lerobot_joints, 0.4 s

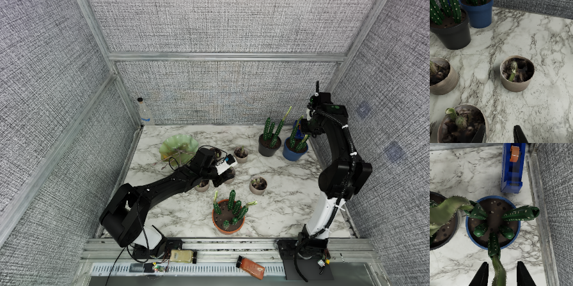R joints -7 114 122 -70 8 -1, 467 -388 244, 43 -20 -88, -18 -97 14, 28. L joints -37 85 49 -1 29 20, 276 -3 161, 26 -81 -53, -95 -31 0, 27. Camera -134 70 876, 64 0 -77, 0 -100 1
{"right_j1.pos": -6.9, "right_j2.pos": 114.1, "right_j3.pos": 121.6, "right_j4.pos": -69.7, "right_j5.pos": 8.3, "right_j6.pos": -1.3, "right_grip.pos": 29, "left_j1.pos": -37.3, "left_j2.pos": 84.9, "left_j3.pos": 49.3, "left_j4.pos": -1.4, "left_j5.pos": 28.6, "left_j6.pos": 20.5, "left_grip.pos": 28}

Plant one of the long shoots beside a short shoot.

{"right_j1.pos": -6.9, "right_j2.pos": 114.1, "right_j3.pos": 121.6, "right_j4.pos": -70.0, "right_j5.pos": 8.3, "right_j6.pos": -1.6, "right_grip.pos": 27, "left_j1.pos": -37.3, "left_j2.pos": 84.9, "left_j3.pos": 49.3, "left_j4.pos": -1.4, "left_j5.pos": 28.6, "left_j6.pos": 20.5, "left_grip.pos": 29}
